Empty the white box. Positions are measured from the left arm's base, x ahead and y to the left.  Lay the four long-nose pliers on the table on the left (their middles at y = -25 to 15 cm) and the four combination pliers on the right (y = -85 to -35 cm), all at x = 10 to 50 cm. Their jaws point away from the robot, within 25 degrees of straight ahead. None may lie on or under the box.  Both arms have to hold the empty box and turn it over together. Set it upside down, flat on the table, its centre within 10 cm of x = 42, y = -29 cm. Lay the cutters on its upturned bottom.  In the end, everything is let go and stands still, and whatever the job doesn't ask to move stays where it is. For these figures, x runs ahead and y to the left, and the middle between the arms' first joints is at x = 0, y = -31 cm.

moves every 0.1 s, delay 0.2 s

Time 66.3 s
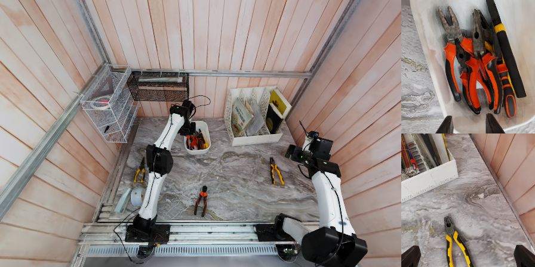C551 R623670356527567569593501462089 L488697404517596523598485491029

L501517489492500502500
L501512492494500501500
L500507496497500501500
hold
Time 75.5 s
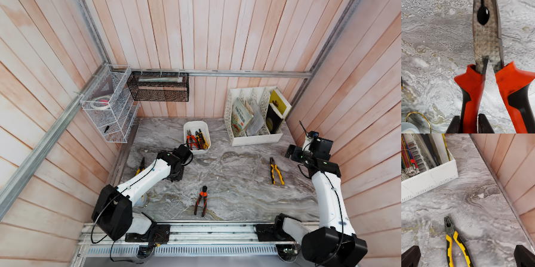C551 R623670356527567569593501462089 L464706339480594529596524489015

L487520498510497505490
L490517501510497503490
L494512505510498502490
L496509507509498502490
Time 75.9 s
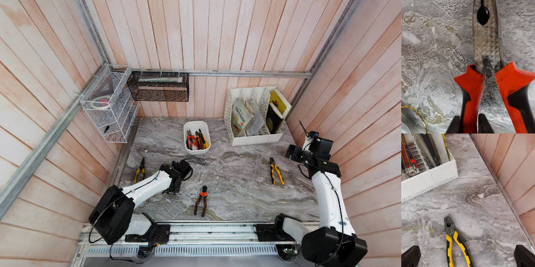C551 R623670356527567569593501462089 L459719332473592528595531489015

L497503510509499502490
L497501511508499503490
L496499510507499503490
L496498509506499504490
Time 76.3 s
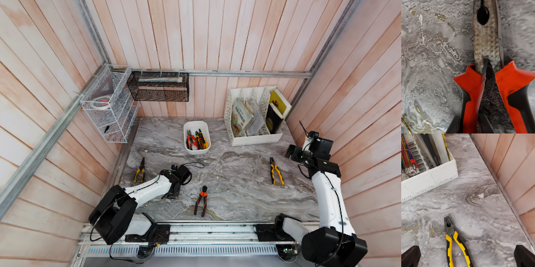C551 R623670356527567569593501462089 L459724331474592530595529491015

L495496509506499504490
L495496509506499504490
L495496509506499504490
L495496509506499504490
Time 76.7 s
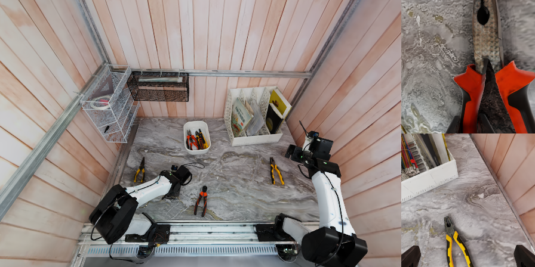C551 R623670356527567569593501462089 L459724331474592531595530491015

L495496509506499504490
L495495507505499503490
L496495505503499503490
L497496502
L498497500
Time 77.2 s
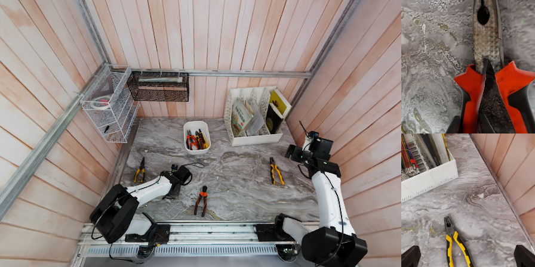C551 R623670356527567569593501462089 L458724333472590535594532493015

L499498499
L500498499
hold
hold
